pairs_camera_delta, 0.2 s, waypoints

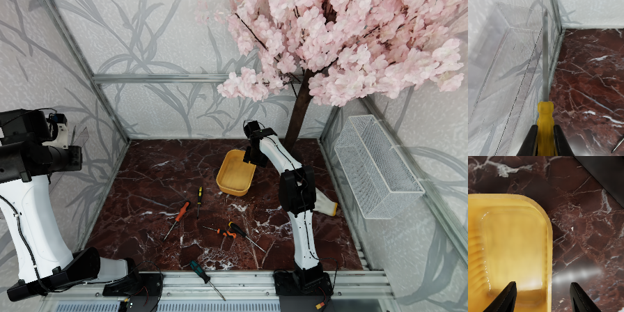R 97 34 981, -2 43 90, 95 29 -11, 54. L -482 8 603, -38 2 92, 92 -1 38, 16. Camera 888, 0 -64 -77

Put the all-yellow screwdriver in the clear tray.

R: grip=-1 | L: position x=-36 y=+5 z=-11 rotation rx=-0.6 ry=-0.2 rz=+2.1 grip=-16
